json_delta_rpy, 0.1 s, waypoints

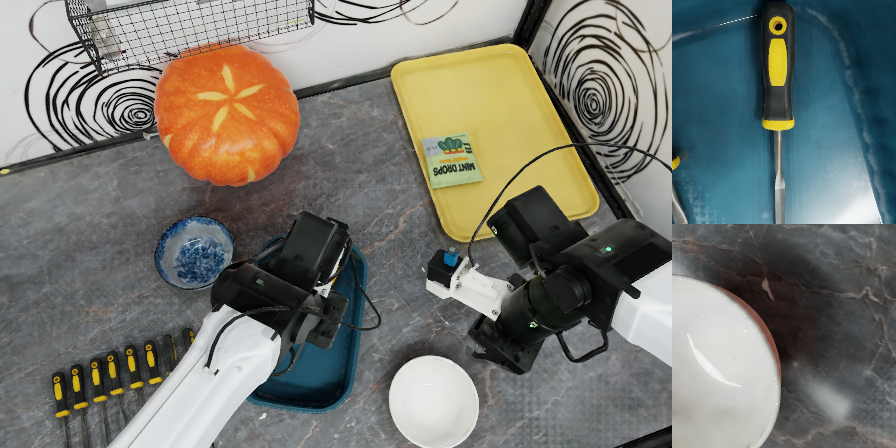R 220 -213 121, -1 31 -95, 55 -79 -26, 26. L 341 -29 79, 22 -19 -96, -67 -74 -1, 23. Camera 148 -3 754, 41 -13 -90, -31 -95 0

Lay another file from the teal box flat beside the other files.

{"right": {"position": {"x": 0.3, "y": -0.2, "z": 0.2}, "rotation": {"roll": 0.4, "pitch": 0.3, "yaw": -0.8}, "grip": 0.30}, "left": {"position": {"x": 7.7, "y": -5.7, "z": -34.1}, "rotation": {"roll": -0.1, "pitch": 0.3, "yaw": 0.4}, "grip": 0.15}}
